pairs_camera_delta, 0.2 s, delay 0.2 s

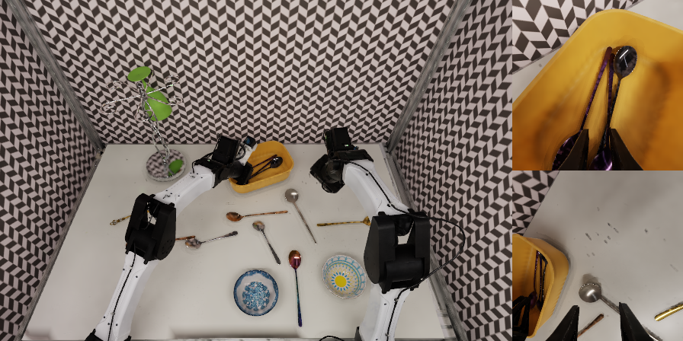R 205 24 950, -8 18 98, 70 71 -7, 39. L -30 -6 1067, 43 -1 90, 80 47 -38, 20. Camera 889, 0 -62 -78

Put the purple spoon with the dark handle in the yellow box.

R: position x=+0 y=+0 z=+0 rotation rx=+0.0 ry=-0.1 rz=+0.0 grip=+1 | L: position x=-39 y=-9 z=-70 rotation rx=+3.4 ry=+0.4 rz=-1.0 grip=+7
